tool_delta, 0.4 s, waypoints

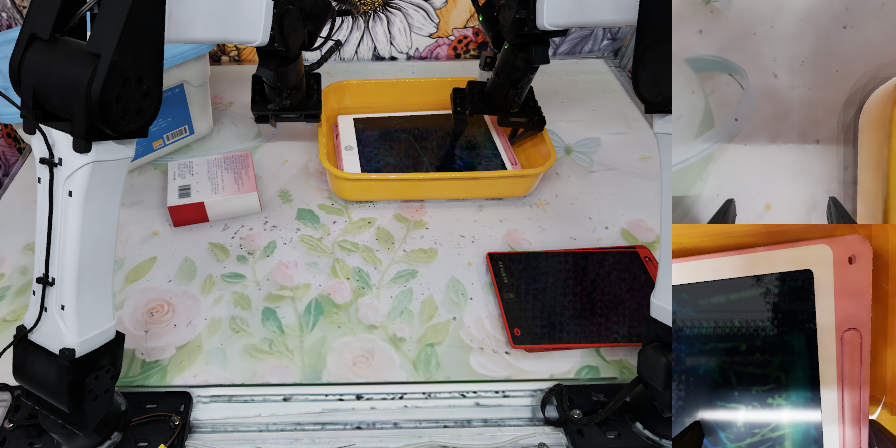R 242 514 651, -7 98 18, 100 7 -4, 92. L -77 483 655, -2 91 42, 100 1 3, 51. Camera 547, -1 75 67, 100 1 0

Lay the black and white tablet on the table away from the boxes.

R499474497510500504501 L500500500500500500499
